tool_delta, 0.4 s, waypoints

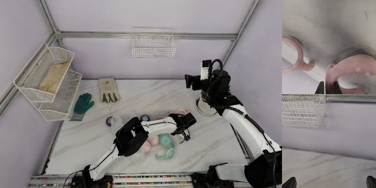R 296 528 580, -19 27 94, 98 0 20, 93. L 213 820 463, 5 79 62, -71 46 -53, 10. Camera 870, 2 76 65, 100 -2 0

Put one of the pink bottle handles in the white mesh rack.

R500500500 L457466443500498496490
